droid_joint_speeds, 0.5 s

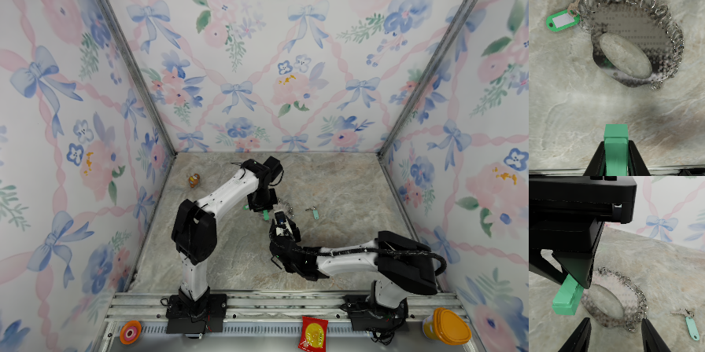R joints 72 97 44 22 58 18, 259 16 140, 95 16 -28, 21 -96 16, 45. L joints -37 109 98 -73 4 -46, 305 74 143, 4 -12 -99, 18 -98 12, 16. Camera -123 75 886, 63 0 -78, 0 -100 0

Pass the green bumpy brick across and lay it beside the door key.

[-0.17, 0.32, 0.32, 0.16, -0.16, -0.20, 0.51, 0.06, 0.15, 0.21, -0.05, 0.02, 0.02, 1.00]
